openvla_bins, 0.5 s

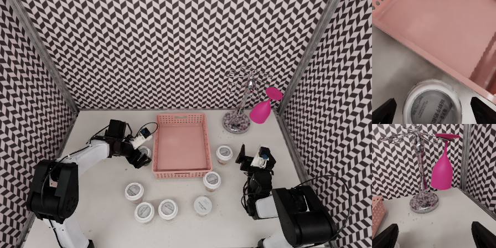R 280 105 870, 19 -75 64, 98 19 -6, 94. L -189 127 949, 49 24 84, 60 61 -52, 93. Camera 884, 1 -65 -76

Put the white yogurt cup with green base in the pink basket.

128 128 128 128 128 128 255 128 128 128 128 127 128 254
